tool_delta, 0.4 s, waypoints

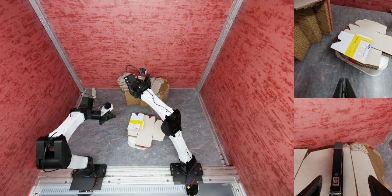R -8 595 660, 34 37 87, 93 -2 -36, 72. L -215 715 443, 83 51 25, 30 -2 -95, 0. Camera 891, 1 76 65, 100 -1 0

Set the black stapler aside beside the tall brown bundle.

R481473554502502503487 L500500500500500500501
